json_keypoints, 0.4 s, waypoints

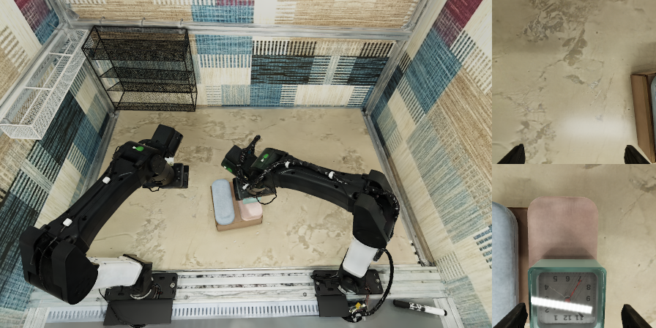R 253 -23 135, 34 2 -94, 17 -98 4, 73. L 261 224 177, 34 1 -94, 0 -100 -1, 74. Camera -163 27 882, 57 -3 -82, -2 -100 3
{"right": {"points": [211.7, -26.0, 247.9, 244.7, 22.3, 133.3, 260.4, -69.2, 136.9]}, "left": {"points": [220.6, 222.7, 290.0, 261.3, 177.0, 176.5, 261.1, 271.3, 177.6]}}

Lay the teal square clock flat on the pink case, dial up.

{"right": {"points": [214.0, -105.0, 299.4, 243.1, -57.4, 183.3, 258.1, -149.5, 186.9]}, "left": {"points": [221.6, 222.8, 289.6, 262.2, 176.4, 176.2, 262.0, 271.5, 177.1]}}
